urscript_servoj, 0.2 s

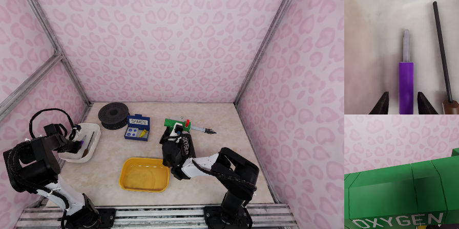R joints 55 99 43 55 61 19, 354 -60 204, 99 -10 -2, -11 -95 -30, 45. L joints 33 102 57 -18 9 42, 349 498 34, 45 10 -89, -15 -97 -19, 38. Camera -105 -28 828, 66 -4 -75, -2 -100 3
servoj([0.9555, 1.7281, 0.7423, 0.9560, 1.0631, 0.3366]) # right
rq_move(132) # right
servoj([0.5797, 1.7808, 0.9939, -0.3200, 0.1654, 0.7371]) # left
rq_move(151) # left

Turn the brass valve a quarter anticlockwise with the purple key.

rq_move(255) # right
servoj([0.5710, 1.8145, 0.9805, -0.2782, 0.1615, 0.7291]) # left
rq_move(150) # left
